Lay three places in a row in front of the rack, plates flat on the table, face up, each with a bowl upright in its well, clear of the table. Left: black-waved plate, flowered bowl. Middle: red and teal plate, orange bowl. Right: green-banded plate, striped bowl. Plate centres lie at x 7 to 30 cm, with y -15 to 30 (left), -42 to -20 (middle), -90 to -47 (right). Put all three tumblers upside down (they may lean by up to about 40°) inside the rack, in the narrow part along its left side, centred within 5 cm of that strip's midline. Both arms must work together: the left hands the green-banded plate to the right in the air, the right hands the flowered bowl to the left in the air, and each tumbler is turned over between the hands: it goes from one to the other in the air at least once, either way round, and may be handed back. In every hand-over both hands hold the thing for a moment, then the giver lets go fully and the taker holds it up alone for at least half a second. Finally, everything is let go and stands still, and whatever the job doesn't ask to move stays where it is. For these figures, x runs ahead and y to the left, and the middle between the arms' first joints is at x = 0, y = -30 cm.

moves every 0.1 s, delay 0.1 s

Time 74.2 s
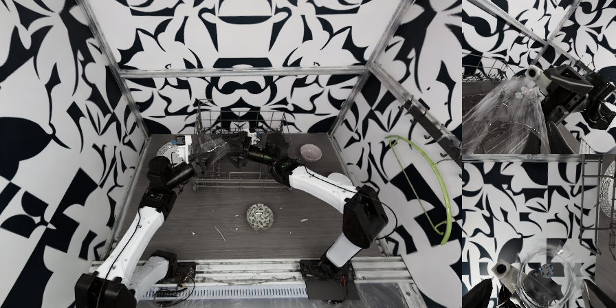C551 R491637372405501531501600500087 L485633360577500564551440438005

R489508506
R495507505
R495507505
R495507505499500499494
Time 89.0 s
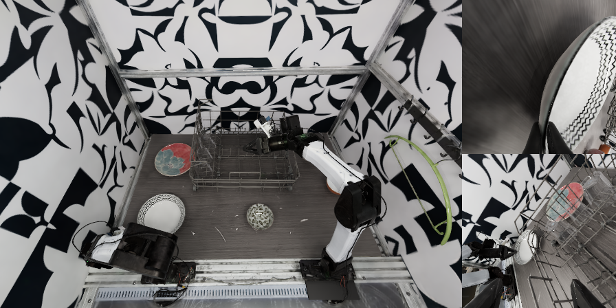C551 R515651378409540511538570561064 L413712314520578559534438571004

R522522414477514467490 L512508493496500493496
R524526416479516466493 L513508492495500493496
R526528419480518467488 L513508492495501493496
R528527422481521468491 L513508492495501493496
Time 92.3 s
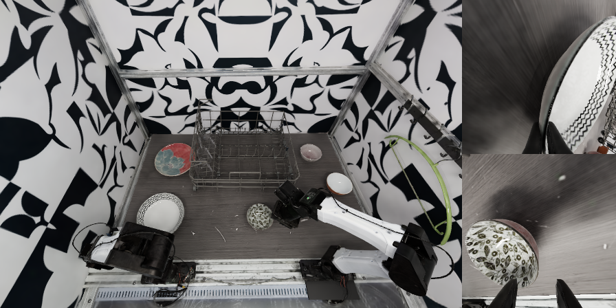C551 R547701326476596513587528458036 L413713314520577560533437570005

R485521503501500504500 L509497496498499494510
R484522505501499504500 L507492499500497494500
R487521504500499502500 L515490497499500492506
R490521501499499501500 L523488496499504489500
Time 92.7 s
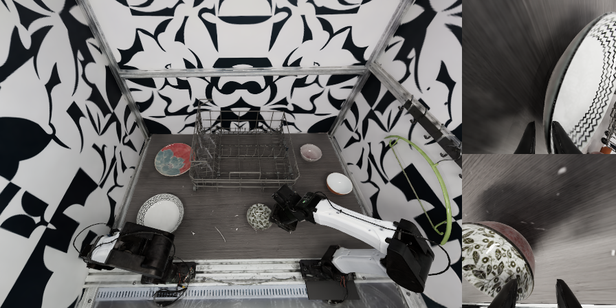C551 R545707326476596512586527458036 L413714313520579558533438572016

R491515501 L518479489499504491500
R492508501 L509471482499503493500
R492503503500499502495 L497467480499500497500
R493502502500499502495 L494468481499500498500
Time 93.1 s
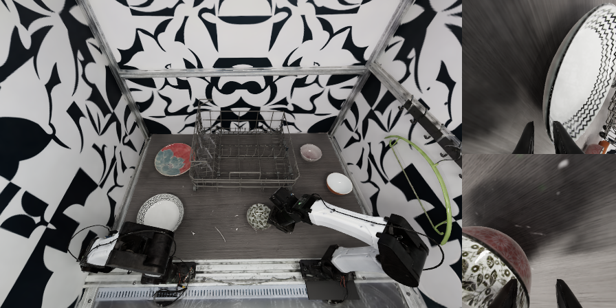C551 R545711325476596511587526458035 L413710309521579557533439572017

R494502502500499501485 L503477488500501495500
R494502501500499501487 L510484495500501493500
R495502501499499501485 L515489500501501491500
R496501501500500501491 L514490501501500492500
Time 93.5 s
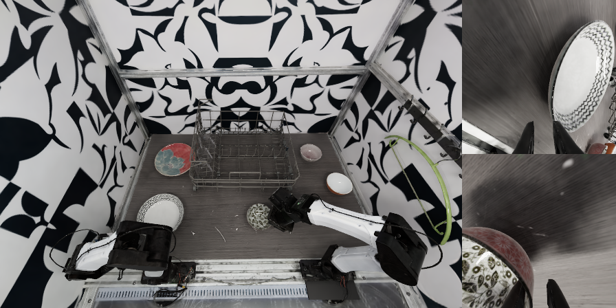C551 R544712326476596511587527458017 L409706305518581556536442573017

R497500501500500501492 L513490502501500492500
L512490502501499493500
R500500500499500500493 L510491502501499493500
L508493502501499494500
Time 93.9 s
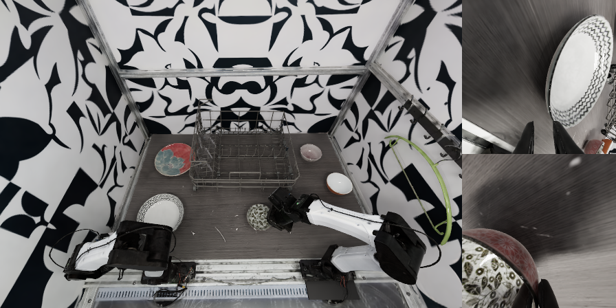C551 R543712326475596512587528458005 L410705305521581556535441573017

R506502494497500497500 L506495502501499496500
R511504490495500494500 L505497501501499497500
R510490492496500495496 L503498501
R508476493497500496496
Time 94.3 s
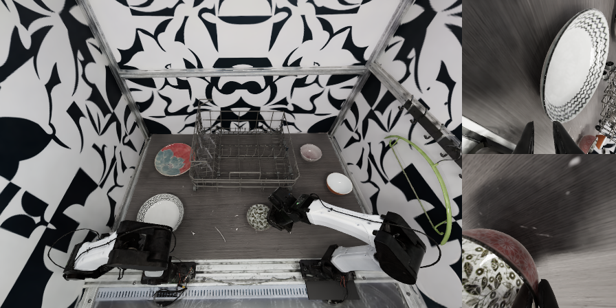C551 R543712326475596511587527458005 L412704305524580556532439573017

R502464498501500499496
R493455506505500504496 L498500501
R491463508507500505496 L498500501
R495476506505500504496
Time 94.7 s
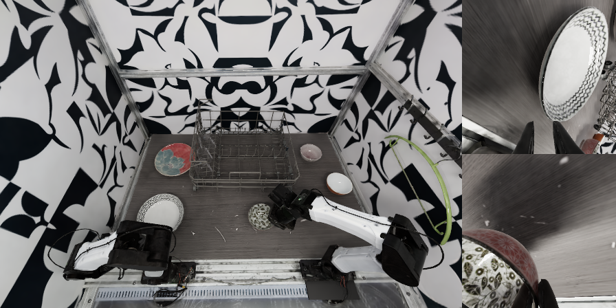C551 R544704325477597509587524458005 L413703305524579556532439572017

R499489502503500501496
R501492502
R499491504503500502496
R498490505504500502496
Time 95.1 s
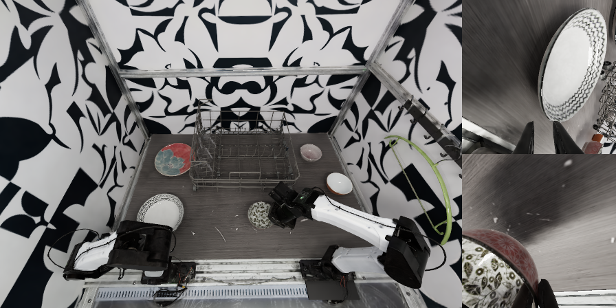C551 R544702324477597509588524458005 L412703305524579557531438572017

R497491505504500503496
R497491505504501502496
R497494504503501502496
R498497503
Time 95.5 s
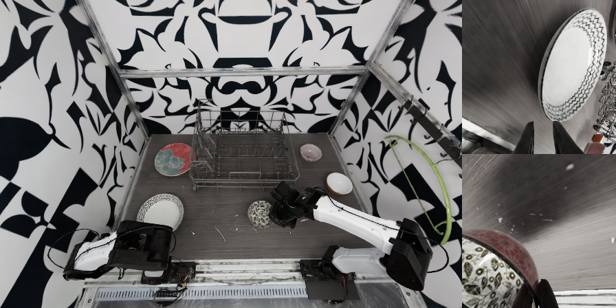C551 R543700325476596511587527459005 L412703305524579557532439572017

hold
hold
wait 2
R489497495499498500496 L515489508500504497500
R479494489499497499496 L530478517499508495500
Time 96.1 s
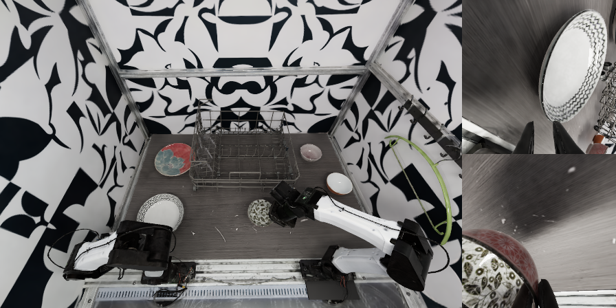C551 R543700325476596512587527458005 L412703305524579556532439572017

R460489481499489499496 L541469525499515497500
R448489476499483498496 L545464528499518498500
R444493483498482497496 L545464526499518497500
R444496493498483497496 L544467524498517496500
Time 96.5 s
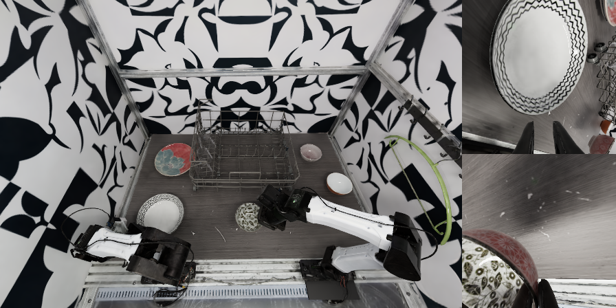C551 R528694320472595510591530473005 L422695313531580551548441564018

R457501505498489497496 L543468521497516495500
R468503508498491497496 L543469519496515495500
R485506503498494497496 L544468517496514494509
R495506498497495497496 L546468516496514493509
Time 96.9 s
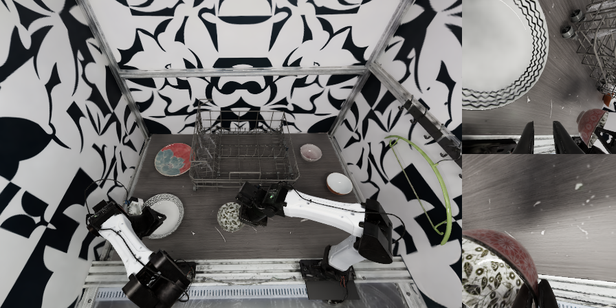C551 R513692322471595508594531482005 L436684322543580542563441551019

R502507495497496497496 L548467515495514492517
R502507495497497497496 L550467515494515492513
R502507496497497497496 L551471513493515494521
R502507496497498497496 L550477512492515497515
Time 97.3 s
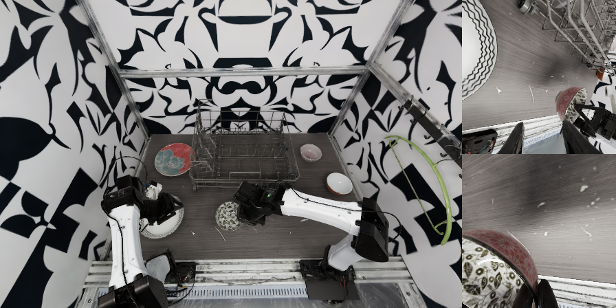C551 R512692322471595508594530484005 L453673327555578530570438536041

R502507496497498497496 L545488509494513505515
R501505497 L540495509497512512507
R500502499 L532507504499510520500
L526516503501508526500
